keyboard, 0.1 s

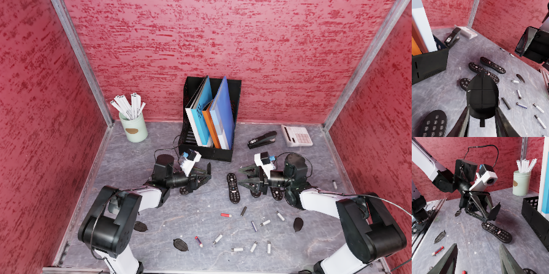R 139 720 424, -98 11 14, 15 17 97, 51. L 13 772 460, 90 28 34, 43 -38 -82, 32. Camera 910, 1 76 65, 100 -1 0

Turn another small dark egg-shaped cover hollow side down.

R> a3 r2 w2 i1 q1 j1 L> d9 r5 s6 i4 e4 l2 x32
